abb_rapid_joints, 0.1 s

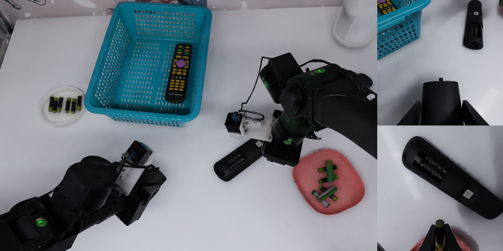R joints 24 102 73 -60 -5 -49, 290 -162 75, -2 10 -99, 95 -30 -5, 9. L joints -42 61 23 -3 -2 -2, 223 102 83, 56 -48 -68, -65 -76 1, 49. Camera 10 -15 724, 47 4 -88, 3 -100 -3
T_ROB_R: MoveAbsJ [23.6,101.6,73.5,-59.7,-4.7,-49.3], vmax, fine, tool0;
T_ROB_R: g_MoveTo 9.4;
T_ROB_L: MoveAbsJ [-42.5,61.2,22.6,-3.4,-1.9,-2.3], vmax, fine, tool0;
T_ROB_L: g_MoveTo 49.0;

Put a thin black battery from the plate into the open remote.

T_ROB_R: MoveAbsJ [29.3,107.7,83.0,-64.7,-8.8,-78.6], vmax, fine, tool0;
T_ROB_R: g_MoveTo 0.0;
T_ROB_L: g_MoveTo 45.8;
